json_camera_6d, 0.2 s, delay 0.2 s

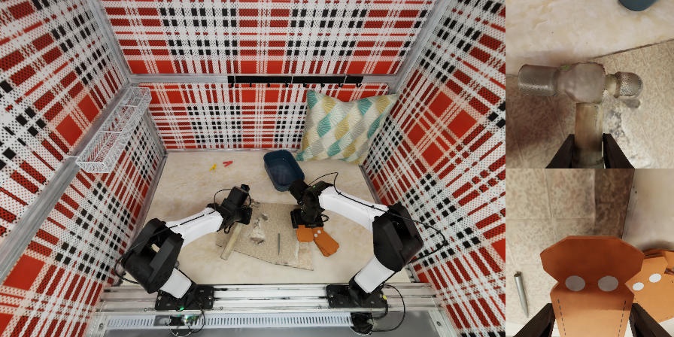R 210 240 855, 0 66 75, 100 -3 3, 64. L -30 190 889, 31 17 94, 92 18 -34, 22. Camera 884, 1 -64 -76
{"right": {"position": [0.210, 0.240, 0.855], "rotation": [-0.042, -0.751, 0.659, 0.999, -0.033, 0.027], "gripper": 0.064}, "left": {"position": [-0.030, 0.190, 0.889], "rotation": [0.229, -0.968, 0.099, 0.923, 0.184, -0.339], "gripper": 0.022}}

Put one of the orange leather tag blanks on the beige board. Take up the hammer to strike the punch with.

{"right": {"position": [0.090, 0.200, 0.889], "rotation": [0.465, -0.669, 0.580, 0.886, 0.353, -0.303], "gripper": 0.045}, "left": {"position": [-0.085, 0.109, 0.852], "rotation": [-0.226, -0.967, 0.116, 0.778, -0.251, -0.576], "gripper": 0.000}}
